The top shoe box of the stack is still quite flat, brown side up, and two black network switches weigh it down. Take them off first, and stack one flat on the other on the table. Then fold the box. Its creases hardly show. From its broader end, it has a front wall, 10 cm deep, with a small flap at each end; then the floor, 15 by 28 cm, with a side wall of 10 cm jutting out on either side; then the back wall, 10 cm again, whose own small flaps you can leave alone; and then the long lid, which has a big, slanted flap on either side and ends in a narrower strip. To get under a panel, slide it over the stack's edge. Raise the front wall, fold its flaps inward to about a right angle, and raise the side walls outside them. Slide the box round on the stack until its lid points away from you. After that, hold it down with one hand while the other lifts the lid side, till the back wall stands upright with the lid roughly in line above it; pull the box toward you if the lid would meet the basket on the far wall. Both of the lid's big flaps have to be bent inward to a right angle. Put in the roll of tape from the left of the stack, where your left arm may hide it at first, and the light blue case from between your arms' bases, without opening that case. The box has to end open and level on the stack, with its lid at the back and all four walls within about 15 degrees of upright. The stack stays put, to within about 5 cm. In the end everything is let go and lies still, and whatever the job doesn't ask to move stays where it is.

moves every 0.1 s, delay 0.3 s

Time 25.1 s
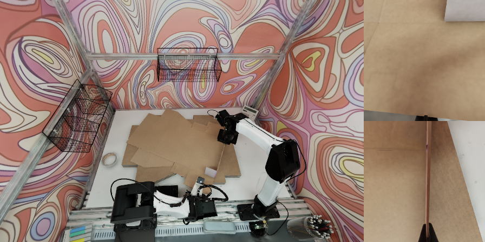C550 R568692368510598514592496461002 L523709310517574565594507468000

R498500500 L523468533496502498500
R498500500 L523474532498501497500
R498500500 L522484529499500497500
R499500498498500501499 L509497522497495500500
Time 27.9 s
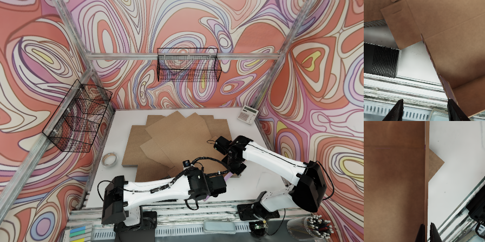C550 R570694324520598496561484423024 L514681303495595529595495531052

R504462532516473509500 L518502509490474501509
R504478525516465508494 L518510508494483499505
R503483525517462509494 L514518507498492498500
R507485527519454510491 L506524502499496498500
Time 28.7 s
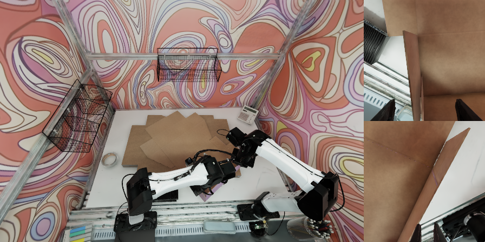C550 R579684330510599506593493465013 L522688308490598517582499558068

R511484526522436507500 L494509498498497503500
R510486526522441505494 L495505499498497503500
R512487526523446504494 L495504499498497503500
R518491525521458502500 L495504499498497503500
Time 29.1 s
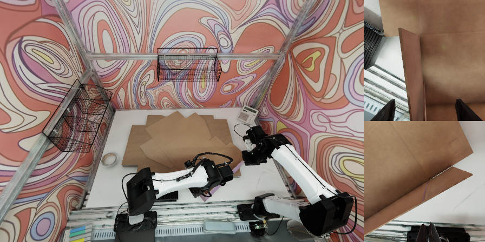C550 R588684333493599511598504521006 L522692308489598517582499558068

R525496524517469500500 L495504499498497503500
R517495523515480499500 L495504498498497503500
R507491522515487499500 L495504499498497503500
R498487520515492500500 L495504499498498503500
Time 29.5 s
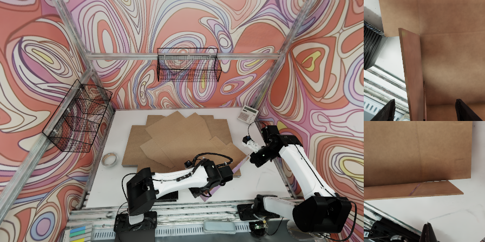C550 R596685335483598511581507558000 L522692308489598517582499558068

R497486519514496500500 L496503499498498503500
R498486518514499500500 L497501498
R498486518513500500500 L498500499
R498487517512500500500
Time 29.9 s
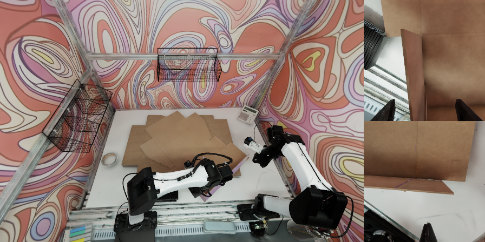C550 R598686336482598511574507566000 L521694308487598515581502559068

R499489513509501500500 L501498500
R500493510506501500500 L501498500
R500495507504501500500 L501498500
R500496504 L502498501
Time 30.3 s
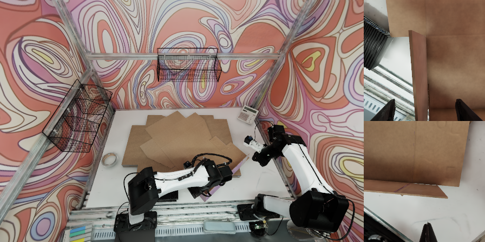C550 R598684339481596518574502568000 L520694307485598514580504560068

R500497502 L502498501
R501497501 L502498501
hold
hold
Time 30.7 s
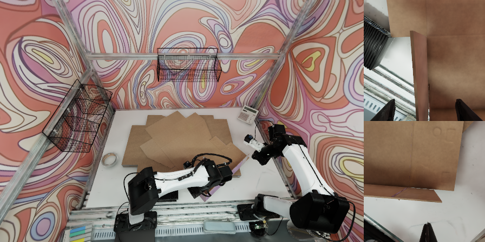C550 R598683340481596521574499568000 L520694307485598514580504560068

hold
hold
hold
R501500495497523496514
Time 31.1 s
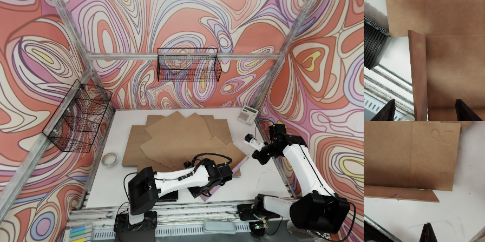C550 R598683341481596522574499567000 L520693307486598514580503560068

R501500492495545492508
R494498487494559490510
R492499483494567491500
R489501481493571493511
R488498481494573494508
R486497484495572494510
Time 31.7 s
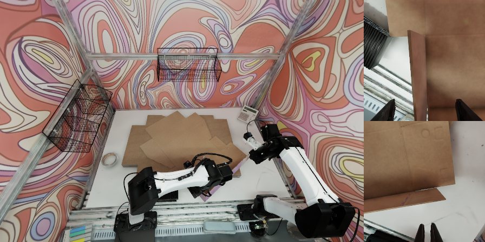C550 R592681338495597523594497535013 L520693307486598514580503560068

R483499485495571494507
R480503484495568494506
R478505483496564494500
R481507488498554495500
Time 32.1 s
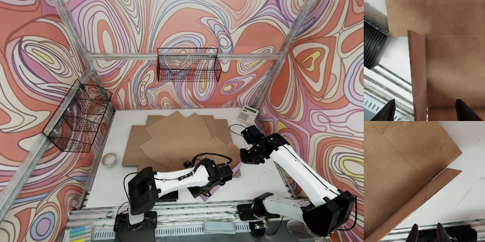C550 R580680332509599513595496469027 L520693307486598514580503560068

R485508494500546496500
R490516500502530497500
R492524503502516498500
R501532502501506497500
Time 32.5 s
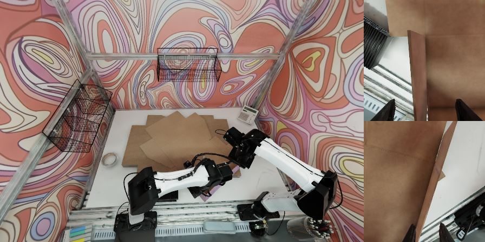C550 R572682330513599505572494431028 L520693307486598514580503560068

R509540498498501495500
R513530495497500493472
R513517493496500493472
R510508496497500494490
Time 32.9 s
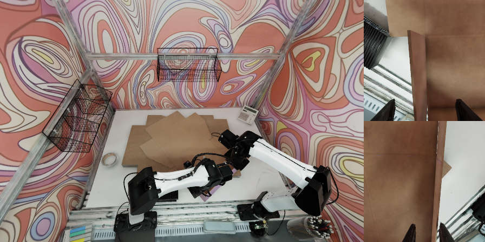C550 R570689329513599504563495423028 L520693307486598514580503560068

R507508501500499496500
R505506503501500497500
R504504504502501498500
R500503507505502500499
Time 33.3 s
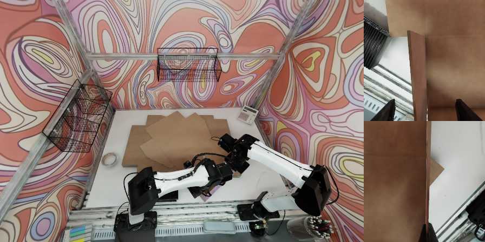C550 R572691327516599501562490422002 L520693307486598514580503560068

R497502510508504502499
R496502511510505503499
R497503510510505504499
R501506504507503501499
R504509501504501499499
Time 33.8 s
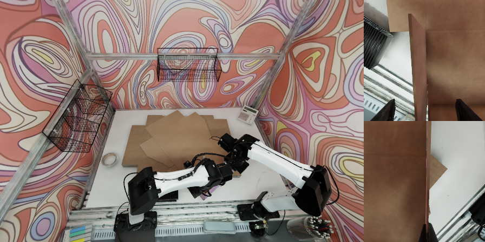C550 R570691329512599505561497421002 L520693307486598514580503560068

R509508494500501495527
R513508489496500493527
R515491488495498492518
R516474487494495492500
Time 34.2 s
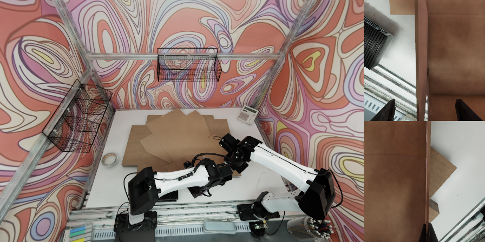C550 R569691330509599509559502419010 L520693307486598514580503560068

R513467496498488494500
R510468505502481496500
R512483507503474496500
R513491509504470496500
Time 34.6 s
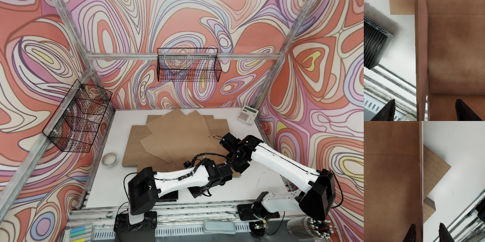C550 R569685329509599509560501420028 L520693307486598514580503560068

R516496511505462496491
R518499513507455497491
R522501513508445497489
R524502512508437496494
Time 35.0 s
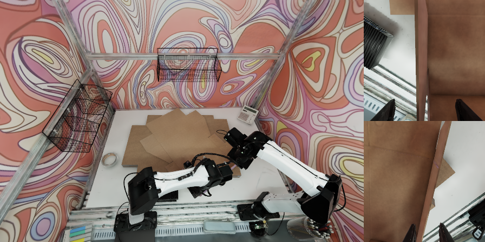C550 R571679332505599515577506437024 L520693307486598514580503560068

R525502512509432495492
R524503512510429494495
R522504510509433493500
R519504509509438493500
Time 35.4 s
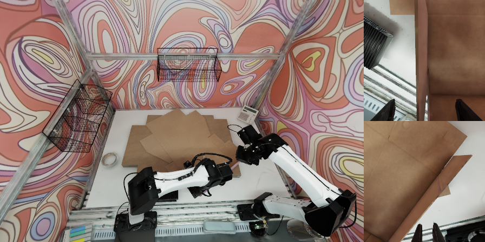C550 R580678335494597522597510480011 L520693307486598514580503560068

R518506509509443494493
R518509509509447494493
R524516508505457494500
R530523505502466494500
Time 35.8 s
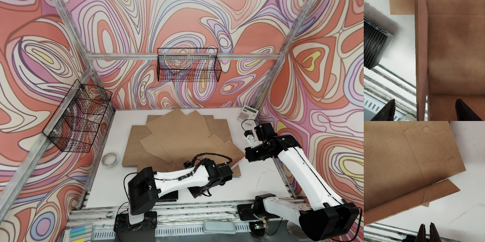C550 R588677339485596525594506532000 L520693307486598514580503560068

R521521502500476495500
R509515500500483497500
R499509500500487498500
R498508499500492499500
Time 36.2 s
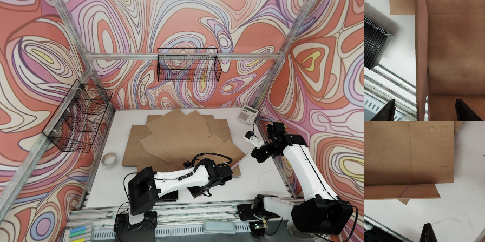C550 R598681341482596523581501558000 L520693307486598514580503560068

R499509499499494499500
R499509498498496500500
R499507498498497500500
R499505499
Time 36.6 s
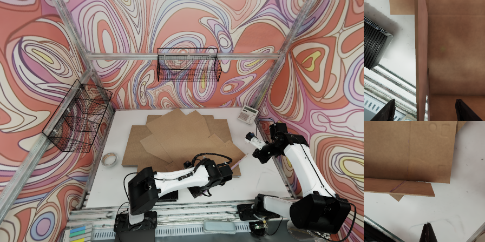C550 R598681341482595523576499565000 L520693307486598514580503560068

R500503499
hold
hold
hold
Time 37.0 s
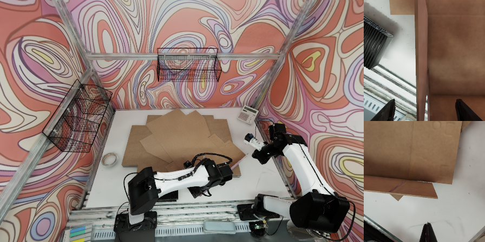C550 R598683341481596522574499567000 L520693307486598514580503560068

R500505506502501500500 L501500499500500500487
R500510512504500500500 L501500498500499500487
R500514512503500500500 L502500498500499500474
R499515511 L503500497500499500481
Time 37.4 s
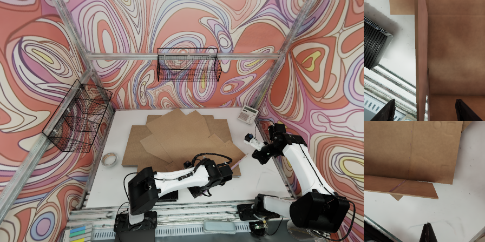C550 R598683341481596522574499567000 L520693307486598514580503560063

R499512510 L504501497500499500474
R498510508 L504502496500499500483
R493507516503501501500 L503502496500499501483
R488506523503501502500 L503502496500500501491
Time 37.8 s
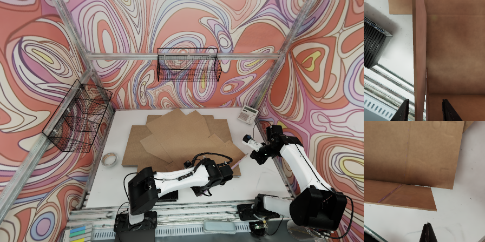C550 R597689343481596522573499568000 L521693308487598515580502560030

R482503527501503501500 L503502496500500501483
R480500528501506501500 L502502496500500501487
R475494524502507500500 L501502496
R474491521503508499500 L500502497
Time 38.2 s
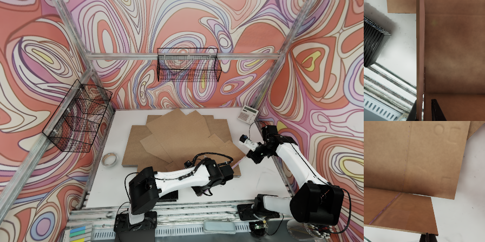C550 R593693347479595521571500570000 L522693308487598515579502561004

R469488516506502501500 L500502497
R466487514508497502500 L500502497
R491490523517493507500 L500502497
R515493533524492512500 L500502498
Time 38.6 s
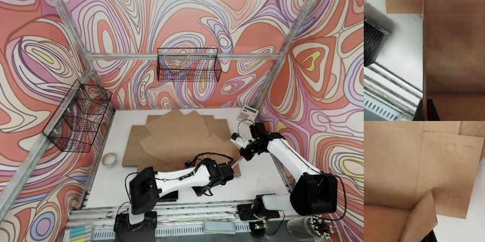C550 R582693351477595520570502571000 L522693308487598515579502561004

R536499528529495515500 L500502499
R540500519532496516500 L500502499
R535501505536496516500
R535502497538497517500
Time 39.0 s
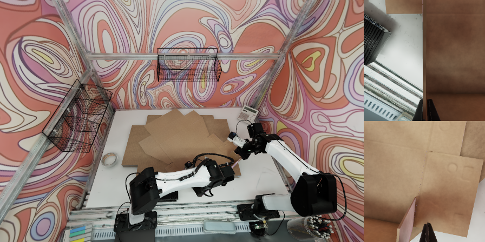C550 R585696355468590531569500573000 L522693307487598515579502562004

R531502495536498515500
R528499497534499513500
R522503504530498510500
R518511506525498508500
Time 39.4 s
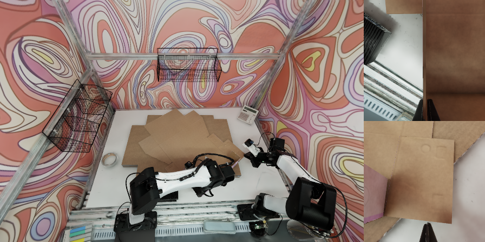C550 R600704351455572554575497566000 L522693307486598515579502562004

R510521508517498507500
R505525510513498506500
R496517514507496505500
R490508516502494505500
